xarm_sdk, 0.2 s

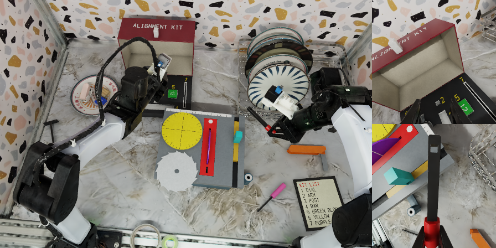R 326 -210 187, 5 49 -87, 77 -57 -28, 15. L 501 140 189, 90 -24 -36, -37 -87 -33, 36. Camera -7 22 887, 43 2 -90, 8 -100 1
right.set_servo_cartesian([326.3, -210.2, 186.7, -162.3, -24.4, 46.1])
right.set_gripper_position(140)
left.set_servo_cartesian([500.5, 139.8, 189.3, -137.3, -60.8, -61.7])
left.set_gripper_position(333)

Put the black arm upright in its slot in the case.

right.set_servo_cartesian([338.4, -163.2, 252.7, -140.7, -25.7, 18.3])
right.set_gripper_position(0)
left.set_servo_cartesian([472.8, 111.9, 260.5, -102.0, -55.0, -103.1])
left.set_gripper_position(327)
